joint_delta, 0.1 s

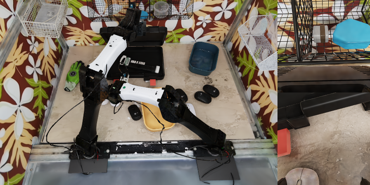R joints 66 147 131 -62 43 78, 321 136 59, 67 -15 -73, -28 -96 -7, 85. L joints -27 127 131 -33 -22 -12, 583 75 287, 89 -4 -45, -5 -100 -1, 85. Camera -186 44 869, 52 1 -86, -2 -100 -2

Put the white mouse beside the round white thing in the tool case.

R500506504494496500501 L500500500500500500510
